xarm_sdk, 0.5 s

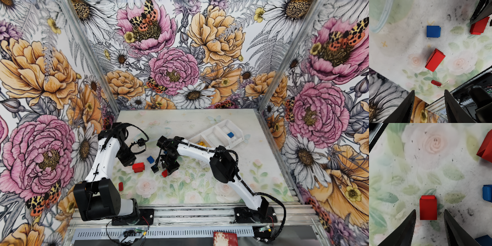R 228 152 28, -24 31 -92, 81 59 -1, 50. L 238 341 147, 7 0 -100, -74 -67 -5, 51. Camera -136 54 887, 65 -1 -76, -2 -100 0
right.set_servo_cartesian([228.5, 151.9, 27.8, -179.5, -23.1, 126.0])
right.set_gripper_position(460)
left.set_servo_cartesian([237.8, 340.8, 147.1, -177.1, -2.4, -48.0])
left.set_gripper_position(470)

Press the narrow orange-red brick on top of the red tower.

right.set_servo_cartesian([226.0, 149.5, 21.7, -178.9, -23.4, 126.7])
right.set_gripper_position(192)
left.set_servo_cartesian([238.0, 341.0, 147.0, -177.1, -2.4, -48.1])
left.set_gripper_position(472)
